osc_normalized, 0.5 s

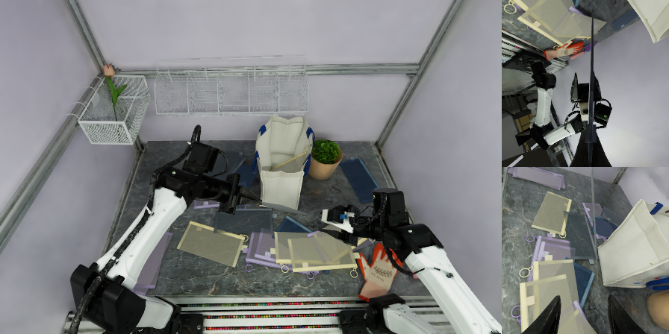R 229 -153 224, 40 74 -54, 91 -24 34, 48. L 249 45 313, -2 -88 -47, 88 -24 41, 3. Camera -109 70 900, 63 -2 -78, -2 -100 0

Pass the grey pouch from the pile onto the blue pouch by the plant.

[0.001, -0.002, -0.004, 0.000, -0.002, -0.004, 0.00, 0.001, 0.003, 0.004, -0.004, -0.001, 0.003, 1.00]
